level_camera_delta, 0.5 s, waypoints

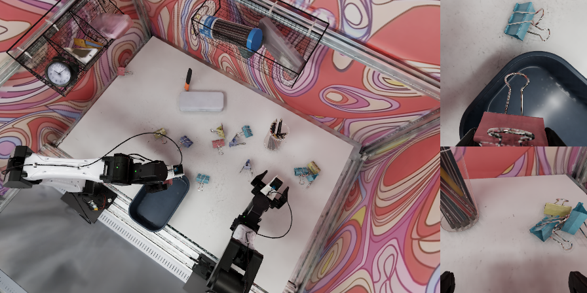R 214 965 164, 60 34 72, 77 -1 -64, 94. L -200 920 171, 37 92 11, 19 4 -98, 50. Camera 1037, 0 95 30, 100 0 0

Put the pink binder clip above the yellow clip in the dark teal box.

R500500500 L498534458495495502459
